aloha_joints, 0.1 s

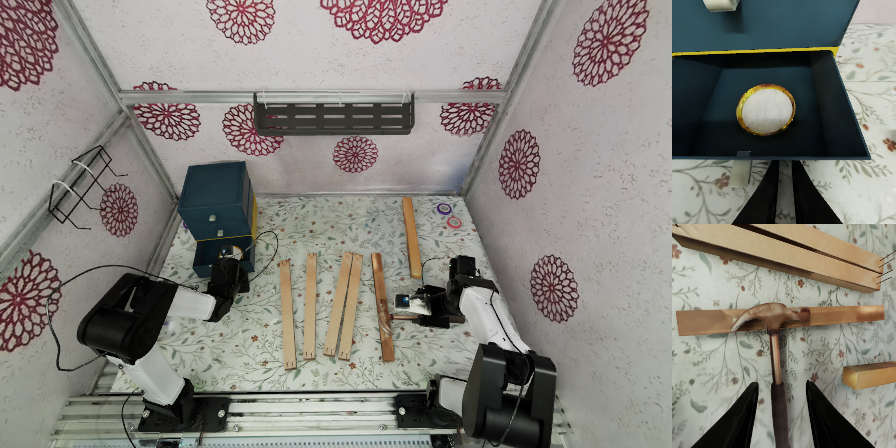R joints -14 73 40 -49 -27 -99, 226 -282 82, 23 39 -89, 97 -8 22, 50. L joints -14 101 30 29 -19 -13, 385 256 28, 78 12 -62, 12 -99 -4, 12. Camera -111 -55 872, 64 -1 -77, -1 -100 0
[-0.251, 1.757, 0.529, 0.508, -0.323, -0.221, 0.13, -0.242, 1.271, 0.703, -0.862, -0.468, -1.731, 0.54]

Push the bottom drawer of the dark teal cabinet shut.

[-0.209, 1.932, 0.627, 0.849, -0.314, -0.139, 0.12, -0.232, 1.313, 0.631, -0.768, -0.491, -1.807, 0.53]
